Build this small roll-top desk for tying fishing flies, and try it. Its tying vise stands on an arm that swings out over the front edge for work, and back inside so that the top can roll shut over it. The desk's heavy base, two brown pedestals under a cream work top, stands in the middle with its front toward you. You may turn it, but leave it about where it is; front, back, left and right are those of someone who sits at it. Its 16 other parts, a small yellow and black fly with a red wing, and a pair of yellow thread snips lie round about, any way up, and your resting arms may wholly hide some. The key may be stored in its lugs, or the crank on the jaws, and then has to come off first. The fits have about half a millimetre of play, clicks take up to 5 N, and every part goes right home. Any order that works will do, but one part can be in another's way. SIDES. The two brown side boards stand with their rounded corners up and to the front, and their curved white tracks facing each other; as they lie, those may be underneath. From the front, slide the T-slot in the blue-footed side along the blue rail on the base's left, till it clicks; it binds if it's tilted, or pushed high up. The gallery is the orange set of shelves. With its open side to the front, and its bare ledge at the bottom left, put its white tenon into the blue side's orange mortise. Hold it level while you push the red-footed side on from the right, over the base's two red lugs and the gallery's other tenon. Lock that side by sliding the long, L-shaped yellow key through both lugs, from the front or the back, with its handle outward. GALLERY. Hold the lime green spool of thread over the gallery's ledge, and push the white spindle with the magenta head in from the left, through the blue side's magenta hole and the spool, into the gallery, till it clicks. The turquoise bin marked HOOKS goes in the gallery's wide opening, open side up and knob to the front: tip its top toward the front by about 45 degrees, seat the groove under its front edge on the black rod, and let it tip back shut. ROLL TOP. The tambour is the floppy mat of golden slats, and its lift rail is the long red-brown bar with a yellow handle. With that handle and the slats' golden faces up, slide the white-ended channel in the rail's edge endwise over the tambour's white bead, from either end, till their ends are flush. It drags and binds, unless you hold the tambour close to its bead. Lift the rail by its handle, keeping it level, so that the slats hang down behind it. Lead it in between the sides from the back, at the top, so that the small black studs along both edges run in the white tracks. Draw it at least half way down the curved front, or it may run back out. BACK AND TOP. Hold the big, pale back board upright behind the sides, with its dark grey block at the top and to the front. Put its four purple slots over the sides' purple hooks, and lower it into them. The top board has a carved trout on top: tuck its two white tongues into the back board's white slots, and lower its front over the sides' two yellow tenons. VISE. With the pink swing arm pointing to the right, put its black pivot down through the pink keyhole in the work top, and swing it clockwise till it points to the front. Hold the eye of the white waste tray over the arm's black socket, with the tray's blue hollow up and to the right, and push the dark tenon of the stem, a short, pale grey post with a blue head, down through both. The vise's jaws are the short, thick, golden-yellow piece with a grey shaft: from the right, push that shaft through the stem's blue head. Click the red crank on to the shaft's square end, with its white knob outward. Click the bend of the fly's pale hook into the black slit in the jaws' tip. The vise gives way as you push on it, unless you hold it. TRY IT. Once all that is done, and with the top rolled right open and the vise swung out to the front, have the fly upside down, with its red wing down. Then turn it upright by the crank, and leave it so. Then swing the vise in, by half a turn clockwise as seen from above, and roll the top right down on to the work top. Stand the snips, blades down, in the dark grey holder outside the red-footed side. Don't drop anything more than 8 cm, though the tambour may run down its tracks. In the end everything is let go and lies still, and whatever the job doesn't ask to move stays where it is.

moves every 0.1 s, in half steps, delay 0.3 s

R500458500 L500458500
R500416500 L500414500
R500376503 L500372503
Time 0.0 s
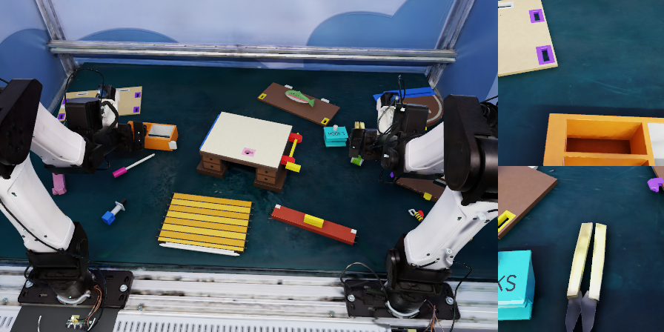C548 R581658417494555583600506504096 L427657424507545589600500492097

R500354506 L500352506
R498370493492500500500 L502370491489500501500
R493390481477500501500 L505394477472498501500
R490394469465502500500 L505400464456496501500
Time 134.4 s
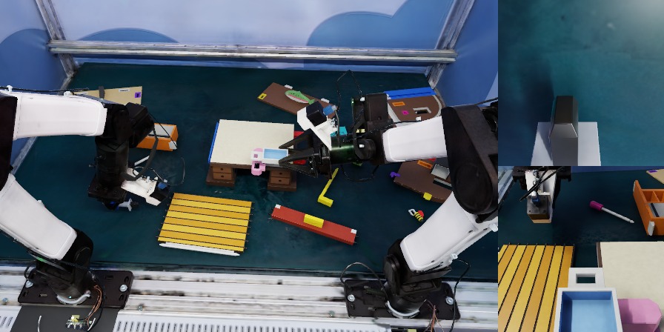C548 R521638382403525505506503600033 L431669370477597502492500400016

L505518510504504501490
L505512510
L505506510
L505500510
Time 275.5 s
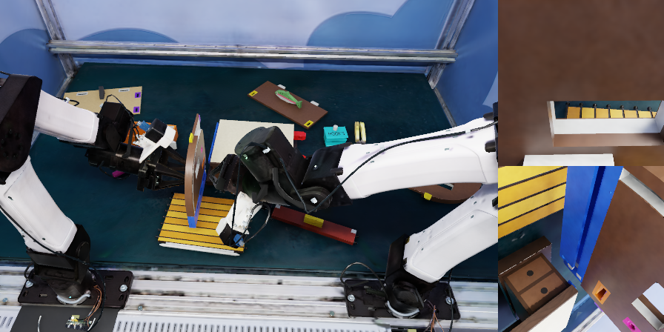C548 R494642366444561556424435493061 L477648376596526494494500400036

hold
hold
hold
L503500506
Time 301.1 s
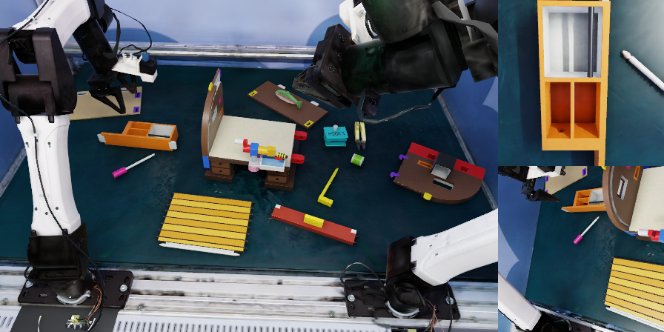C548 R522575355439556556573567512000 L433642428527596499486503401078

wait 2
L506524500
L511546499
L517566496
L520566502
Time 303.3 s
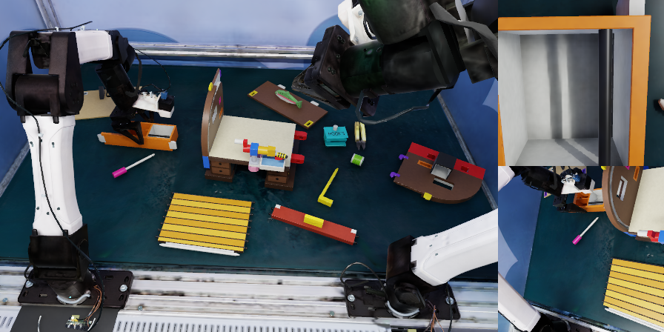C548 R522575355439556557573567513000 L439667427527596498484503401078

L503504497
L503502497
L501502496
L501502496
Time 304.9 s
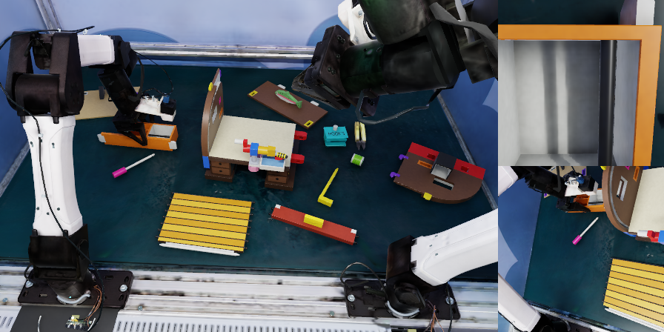C548 R522575355439556557573567513000 L440669427527596499486503401059

L500498500500500500460
hold
hold
hold
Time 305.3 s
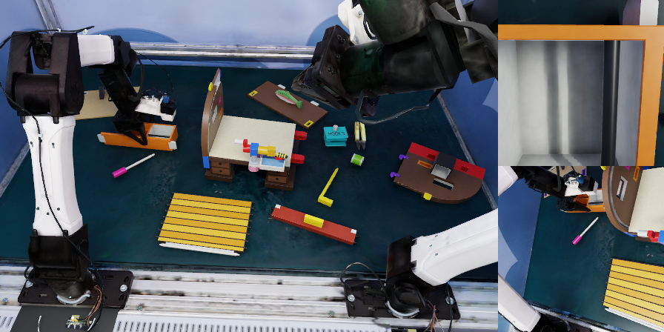C548 R522575355439556557573567513000 L440669427527596499486503401058

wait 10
R497504503499500499540 L500476503
R493508507499500499540 L500452503
R489510509500500500540 L491440481
R486512509500498500519 L479440454
R485512508500496500511 L476452425498504496490
R485508505 L478466408495506493490
R485508505 L478478405495508490490
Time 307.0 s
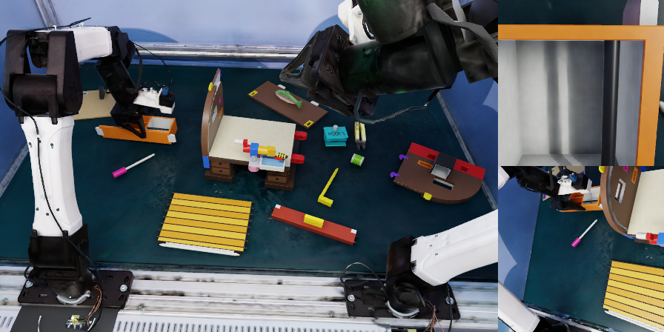C548 R522576356441556558574566512055 L440660427527596502486506401058

R485508502 L496476412499512486490
R485510502 L511468419502516483490
R485508502 L523464421505518480490
R486508504 L536460427506518476490
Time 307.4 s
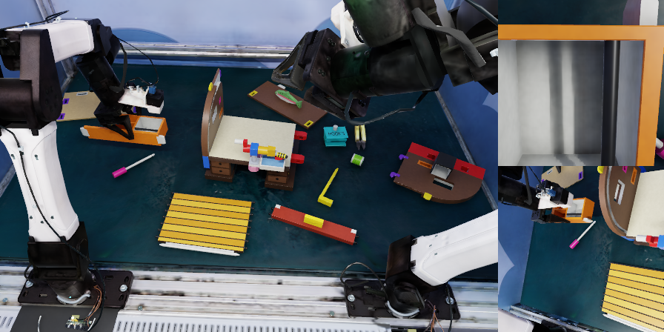C548 R520578358441556558574566511057 L437653415528596502484507401058

R486508504 L546462431504520474490
R487508502 L553460435504522471490
R489508501 L542478454500516479490
R489506501 L550478454499518477490
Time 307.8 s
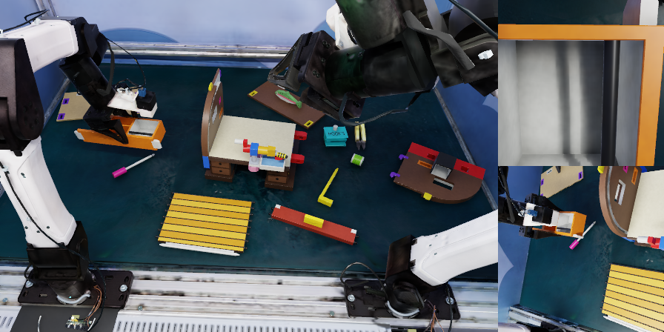C548 R519579359441556558574566512057 L440644403535593505478514403058

R487506502 L557476455500520476490
R487508502 L565466449503522473490
R490508502 L552476461502516477490
R490508502 L552472461502516477490
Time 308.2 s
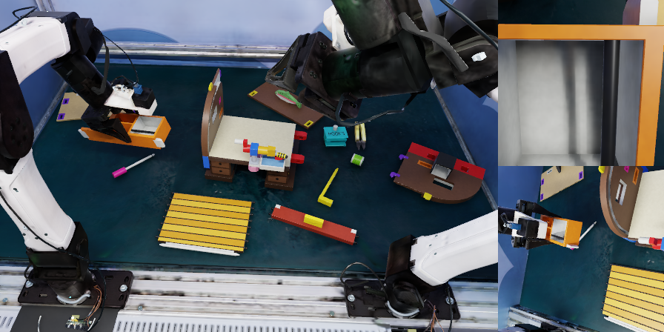C548 R518579359441556558574566512057 L446637397544590507472521406058

R490506502 L556472459500518476490
R489508501 L567466453503520473490
R489508501 L550476462502516477490
R489508501 L550472462500516476490
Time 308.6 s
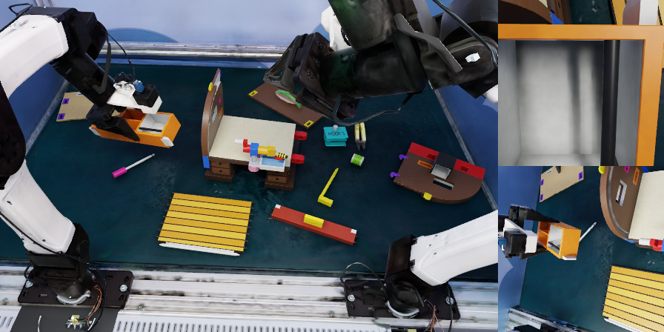C548 R518580360441556558574566512057 L453630391552585507467528410058

R489506501 L553472462500516476490
R489508501 L566464454503520473490
R490506502 L551472465502516477490
R492508500 L551468465500514476490
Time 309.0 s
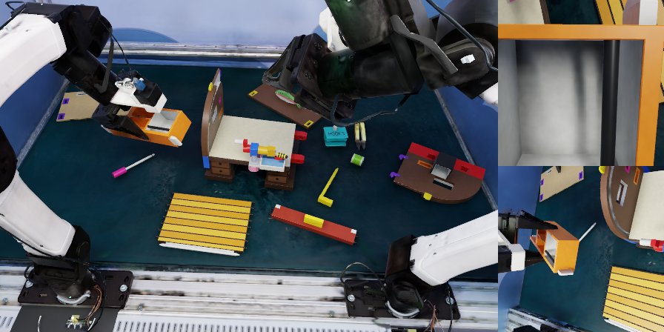C548 R517580360441556558574566512057 L461623385560580507462535414058

R492506500 L552468466500514476490
R489508501 L563460460503516473490
R490506499 L550468472502512477490
R490506499 L553464478502512474490
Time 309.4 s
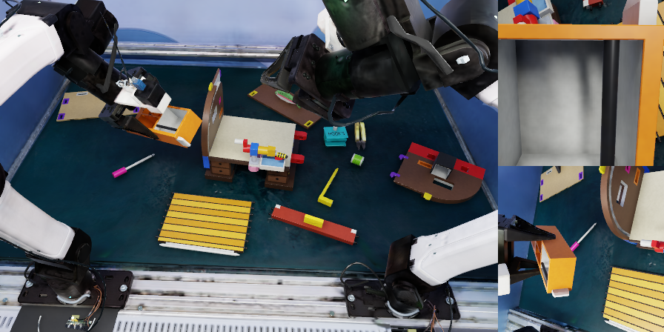C548 R517581361441556558574566512057 L469616378568573504457543421058

R492506500 L560462484502514474490
R490508502 L573452479506518473490
R492506500 L556458489506512476490
R490508499 L561448501507510474490
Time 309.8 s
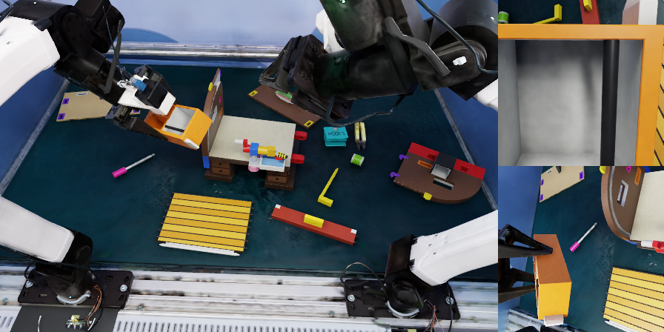C548 R516581361441556558574566512057 L475610372573568501456549425058

R489508501 L570444512509512473490
R489508501 L577446516510514474490
R489506501 L581452530507514474490
R490506502 L576464544505510480490
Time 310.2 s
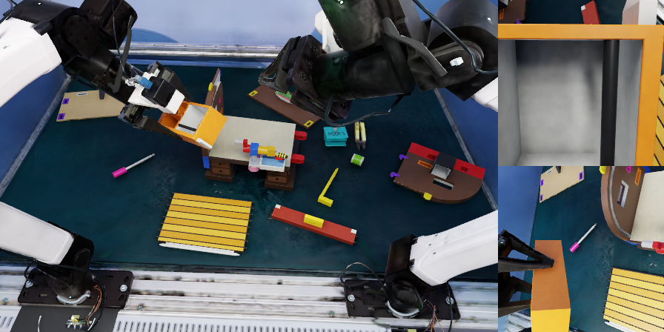C548 R516581361441556558574566512057 L483604368579562497455554429058

R492506500 L566472546503508481490
R492506500 L556480548503506484490
R491506498 L546486544504504487490
R493506499 L543488545502504489490
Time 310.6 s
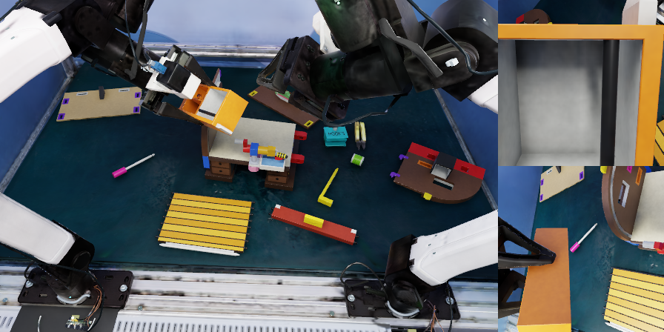C548 R516582362441556558574566512057 L494597370583555494455561435058

R493506499 L542492540501504490490
R494504500 L537494536501504490490
L533494532501506490490
L531494531502506491490
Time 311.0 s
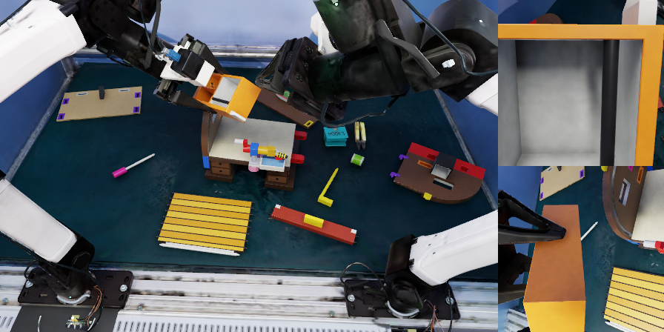C548 R515582362440557557574566512057 L497595374585553495457563435058

L531494531502506491490
L531498531502506491490
L528500525501506493490
L525502520501504493490
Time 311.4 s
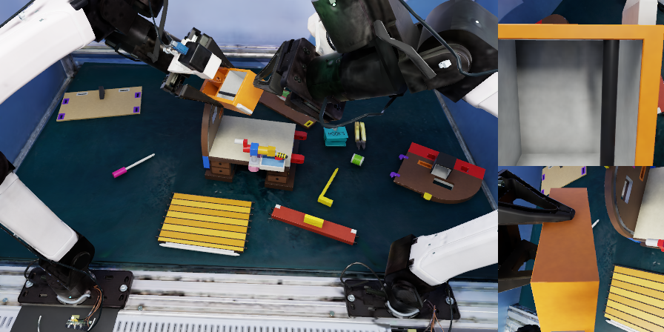C548 R514583362439557556574566513057 L500594377585552495457563436058

L522500517502504491490
L521502516502504491490
L519502517501504493490
L518504516501504493490
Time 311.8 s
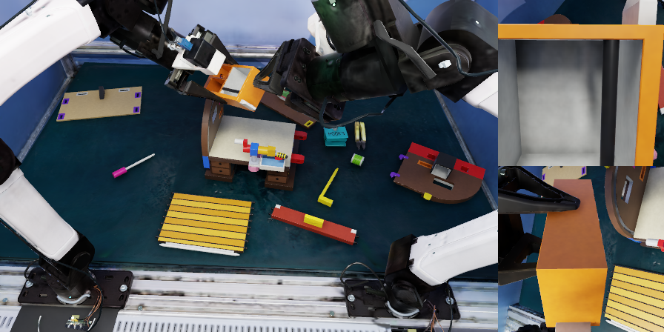C548 R514583362439557556574566513057 L501594378585552494457563436058

L515506513500504494490
L512504511
L506502505
hold
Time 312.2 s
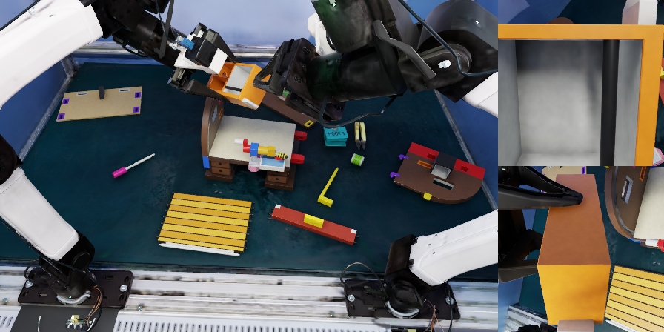C548 R514583362439557556574566513057 L502593379586550494458565437058

hold
hold
L499504499
L499504499
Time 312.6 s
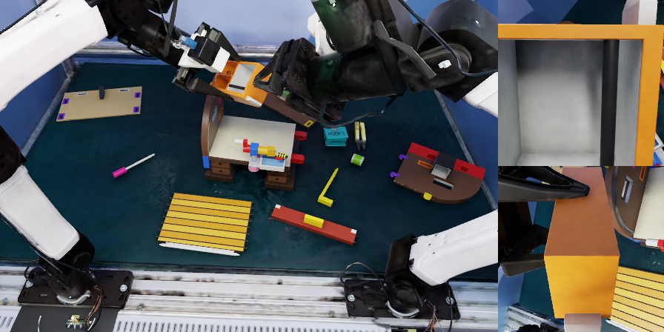C548 R514583362439557556574566513057 L503593380587549493458566438058

L499504499
L499504499
L499504499
L499504499
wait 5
R486510512
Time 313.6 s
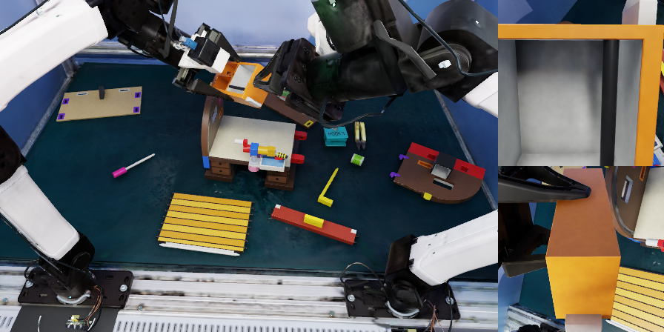C548 R514583362439557556574566513057 L503594380587549493458566437058

R473522524501500499500
R466526529
R460524526
R464514519503496503500
R467508516503494506500
R468508514502494504500
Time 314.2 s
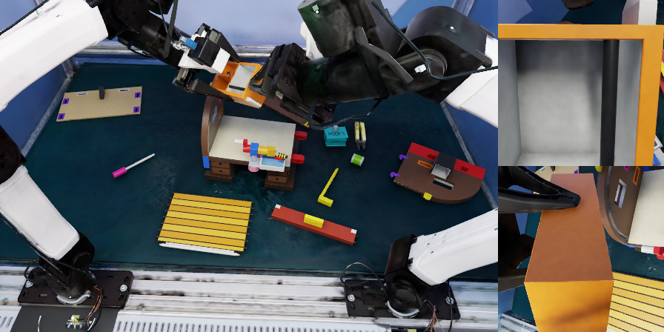C548 R512587366442558557576564511057 L503594380587549493458566437058

R468510517502494504500
R474506511500494503500
R476508508500494503500
R478504507500494503500
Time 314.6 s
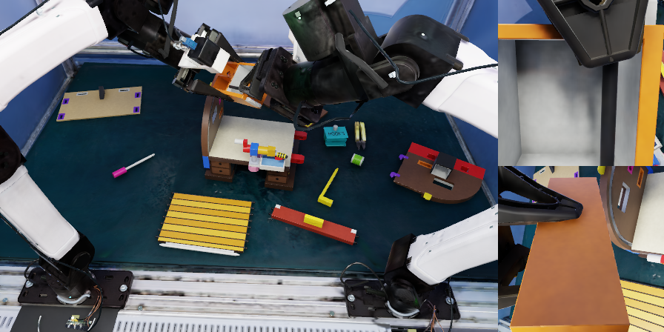C548 R508590369442558558575565511057 L503594380587549493458566437058

R478506507
R480506504
R482506505
R482506505
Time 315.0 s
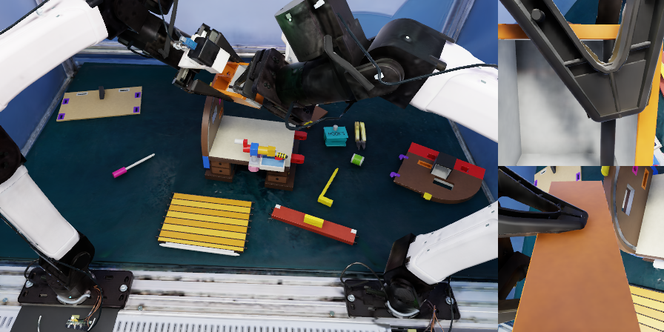C548 R506591371442557558575565511057 L503594380587549493458565437058

R481508507
R481510507
R483506504
R487502499
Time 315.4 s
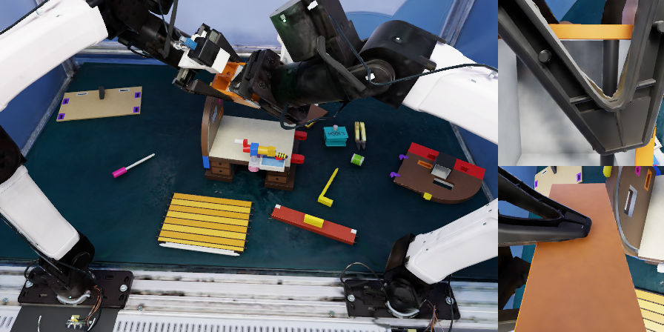C548 R504593372442557558575565511057 L503594380587549493458565437058

R489498498
R490500496
R490500496
R490500496
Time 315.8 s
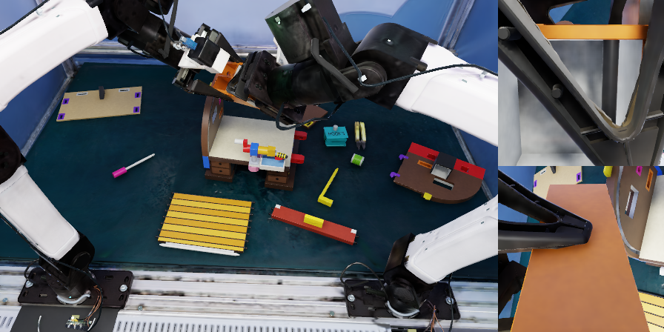C548 R504594373442557558575565511057 L503594380587549493458565437058

R493502496
R494500497
R497500497
hold
R499500499501500501460
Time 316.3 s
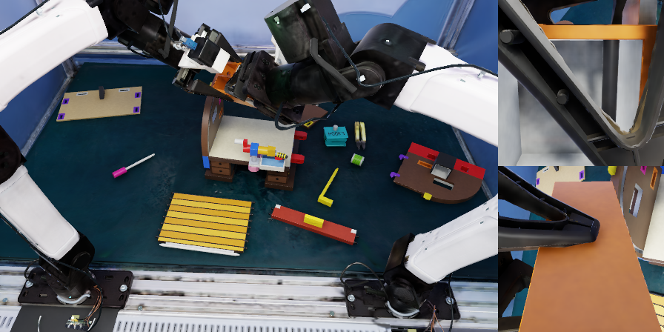C548 R503594373440557556574566513057 L503594380587549493458565437058

R500500500501500501460
R500500500500500500462
R500498500500500500463
R500498500500500500463
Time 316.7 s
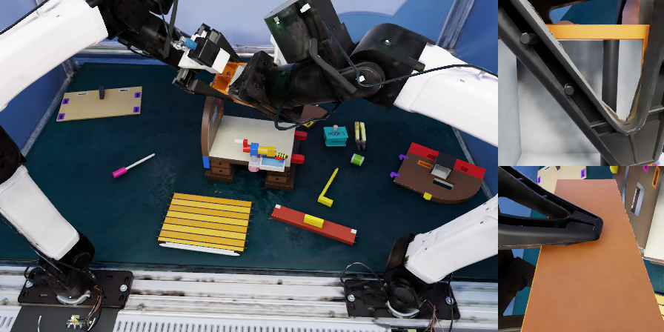C548 R502594373440557556574566513037 L503594380587549493458565437058

R500498500500500500463
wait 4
L500498500500500500521
L500498500500500500521
L500498500500500500519
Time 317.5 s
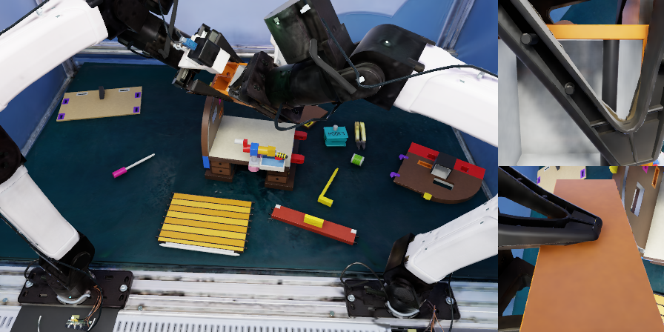C548 R502594373440557556574566513037 L503594380587549493458565437058

R501496499
R501494499
R501494499
R503494500
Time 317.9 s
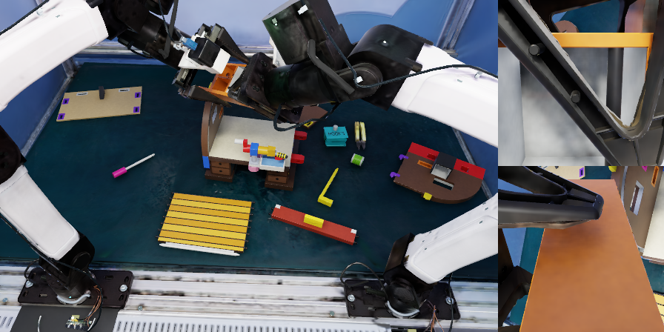C548 R502594373440558556575565513037 L503594380587549493458565437078

R503494500
R501494501
R503494500
R503494500
R501494499
R501494499
R501494501
R501494501
R501494501
R500494500
R501496501
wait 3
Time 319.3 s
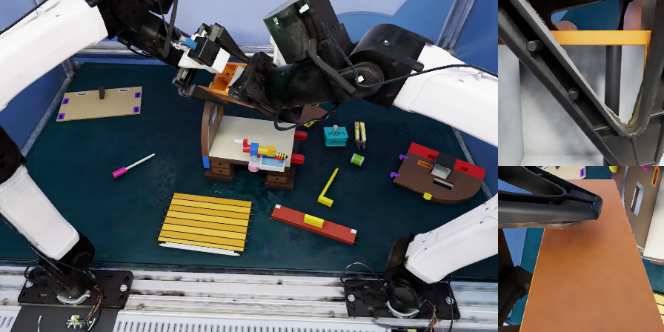C548 R502594373440557556574566513037 L503594380587549493458565437078

hold
L475488504
L451474507
L437462510503500500500
L435464509504504501500
L457478515517510502500
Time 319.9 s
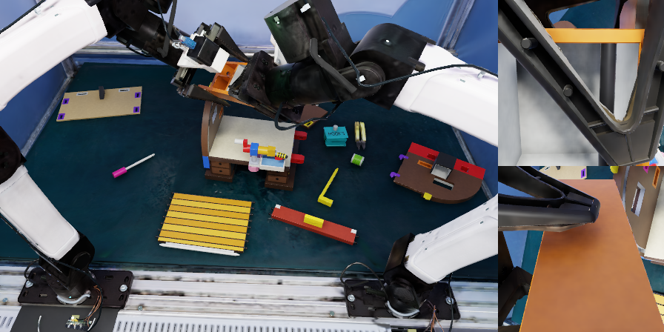C548 R502594373440557556574566513037 L502593380587549493458566437078

L475490528527512506500
R522504479504498498490 L488502540532510507500
R543508458507496495490 L494504551533508508500
R564512442510494492490 L493506558533502508500
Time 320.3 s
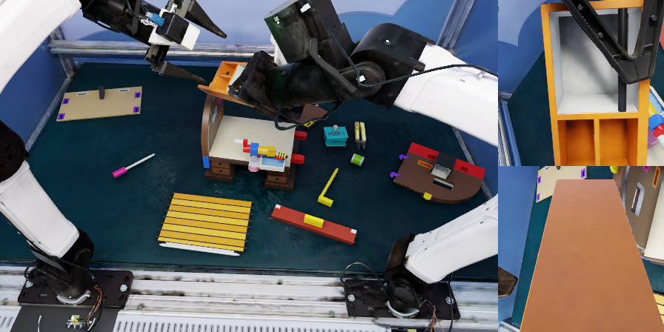C548 R502594373440557556574566513037 L492583384587549500458573446078

R549516458508496491490 L494510546523500507500
R540528482512494484490 L496516564522494509500
R533544500516492477490 L500518584526488510500
R537552501520488472490 L503518607532484510500
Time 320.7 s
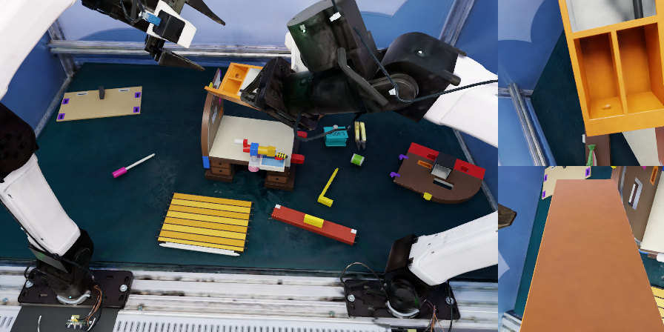C548 R510590365436552557572567519037 L492581390586550505456580459078

R528536501516490479490 L502520588523486507500
R522524512518490484490 L504526588520488505500
R514526521520488483490 L510534590517488502500
R513536525523486480490 L514546601518488500500
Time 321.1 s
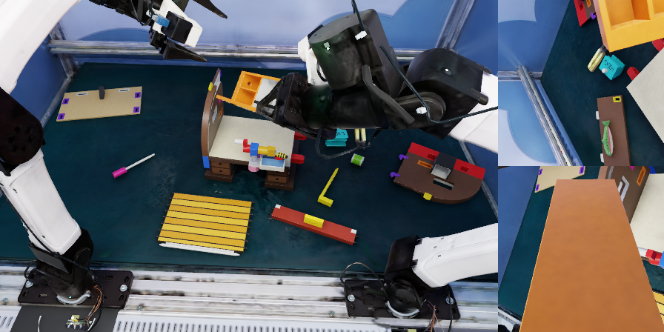C548 R514594364438554557576559527037 L493583398584552513454582466078

R504528517518486484490 L510546584513490501500
R500520524523480483490 L513560566494496495500
R500518535530476481490 L518564546479502484500
R505528545537474477490 L519560520466510478500
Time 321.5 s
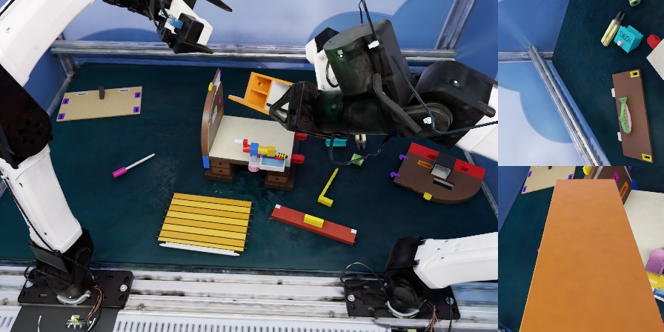C548 R519597367441553561580550534037 L494585409584551521456585472078

R504528547540470474490 L518554498458518472500
R501520544544468472490 L514530475456526471500
R501516544545468474490 L509514457455530470500
R503514541547466472490 L514514464458520484500
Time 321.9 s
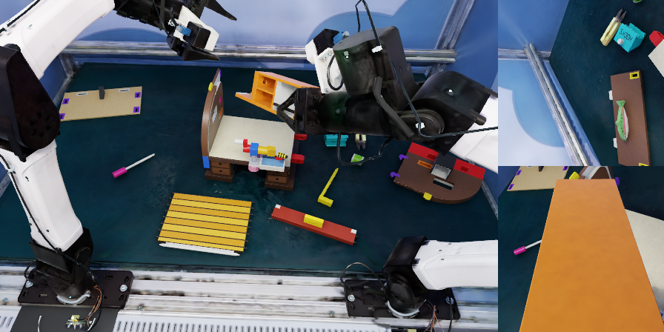C548 R523601372442552563582535545037 L496592414586548516460585466078

R508514539547468472490 L519514476464508498500
R512512538547468472490 L517514493476498508500
R513512533547468472490 L514520505482490514500
R516512530547470472490 L512530511487486518500
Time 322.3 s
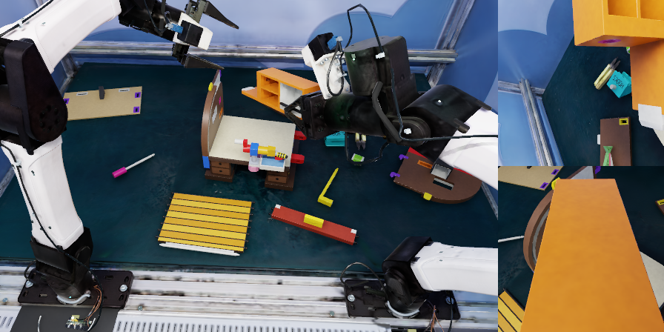C548 R526605380444548567580512559037 L498594410592540500465582455078

R516512528547470472490 L508538518490484520500
R514512526547470469490 L505534518491486516500
R516510528547472469490 L502528515492490512500
R513510531547472469490 L502526513490494508500
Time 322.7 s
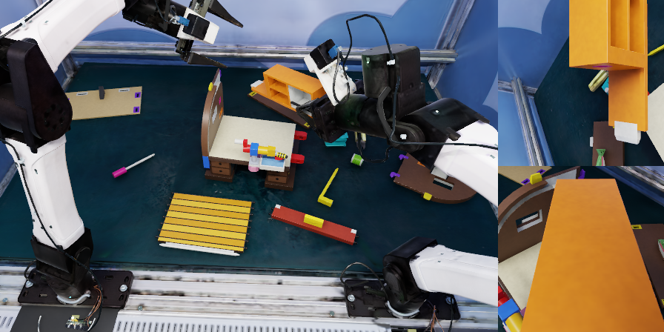C548 R532608386444544571574487566037 L500593410590543501463579451078

R512512532545474468490 L502524510492496506500
R503510541546474467490 L503524508492498506500
R495512550545474465490 L502524507493498505500
R480512558541478470490 L503520506493498505500
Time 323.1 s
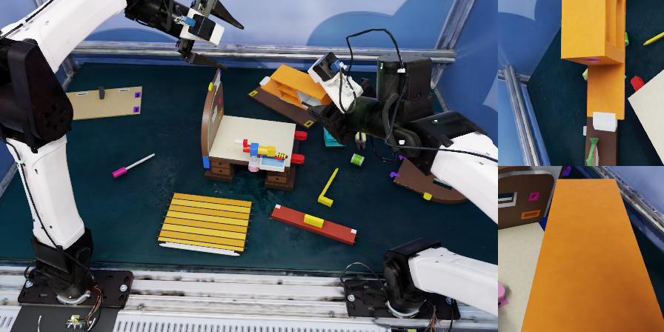C548 R538611391446539574564462567037 L500594411588547504462577449078

R472508558536480476490 L501514501
R471504544528484484490 L501508499
R472494537524488492490 L501504499
R472490531518490495490
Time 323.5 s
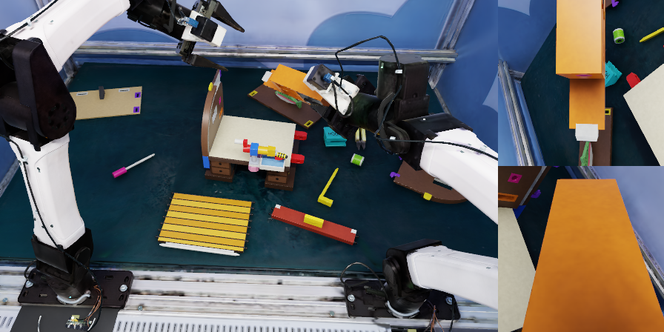C548 R539613399446535576549440563038 L500597412587549504461575446078

R470492530514492496490
R474490525511494499490
R479482524511496502490
R480476522510496504490
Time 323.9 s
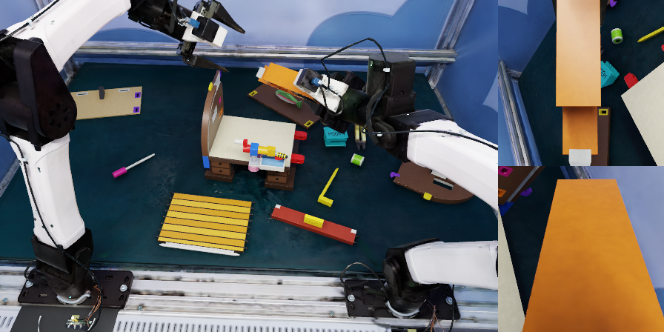C548 R535616406445533577541431560038 L500597412587549504460574446078

R478478521509496505490
R477482520507496504490
R478486518507498504490
R482486514504498504490
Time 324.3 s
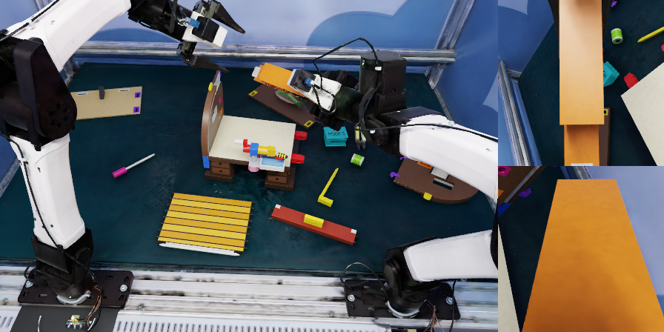C548 R534616408445532577540429558038 L500597412587549504460574446078

R488486511504498504490
R490484508504498504490
R489488506504498504490
R489490506503498506490
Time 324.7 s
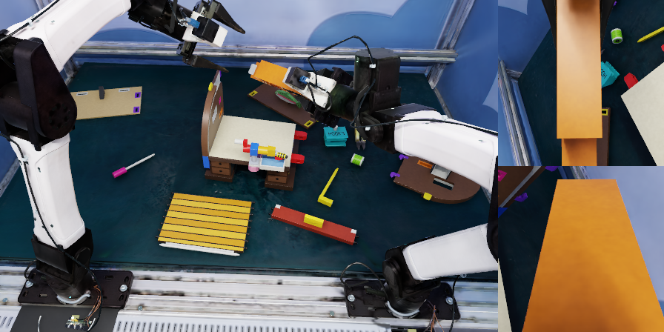C548 R532616410445532577539429558038 L500597412587549504460574446078

R490490505503496506490
R492490503
R493490502
R494492500
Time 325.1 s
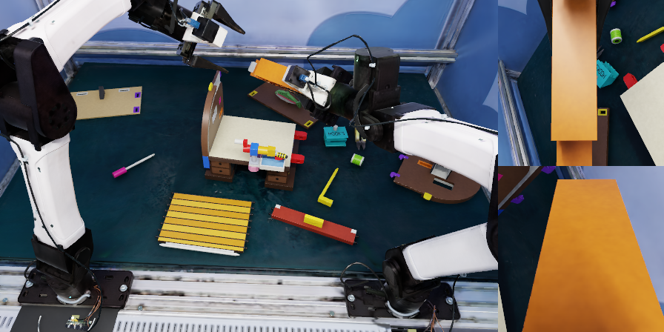C548 R532615411445531577540428557038 L500597412587549503460574446078

R496498499
R497502497
R499504499
R500504500
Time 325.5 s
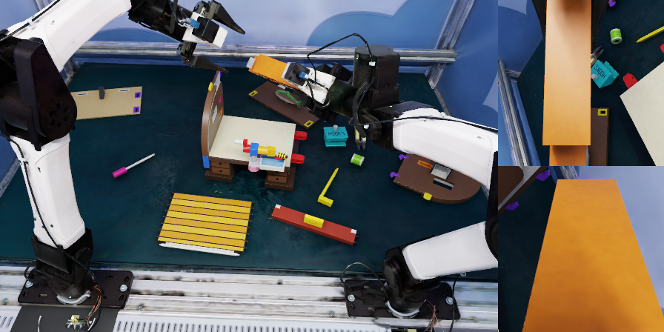C548 R531613411444529578540428556038 L500597412587549503460574446078

R501504499
hold
hold
hold
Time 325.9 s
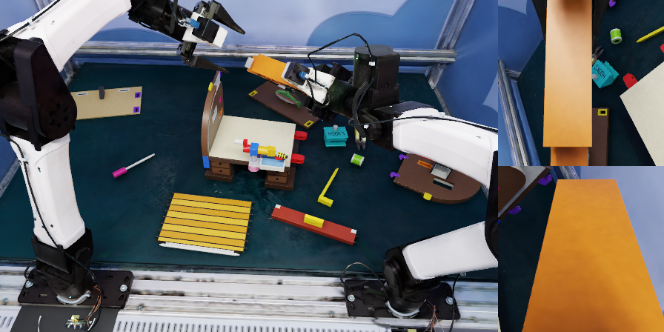C548 R531613411443529577540428557038 L500597412587549503460574446078

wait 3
L521508498497506494481
L542514492494512489481
L560520490491518486489
L567516488489522482500
L562508491492518482500
L555498493496516480500
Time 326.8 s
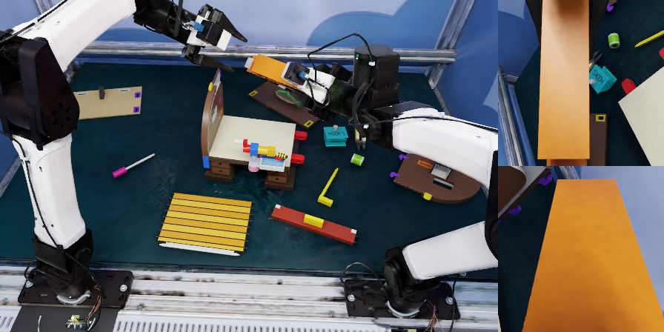C548 R531613411443529577540428557038 L503600411587548500459573445059

L546488493501510484500
L541488494501506487500
L537496495501504490500
L535500497501502493500
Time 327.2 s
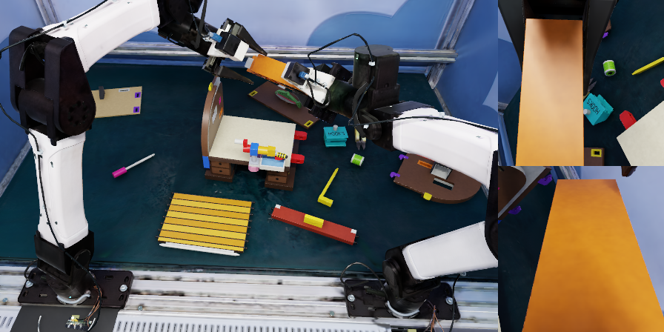C548 R531613411443529577540428557038 L513605410589544490458572444059

L524498500501502493500
L523498502
L520500505
L521502503
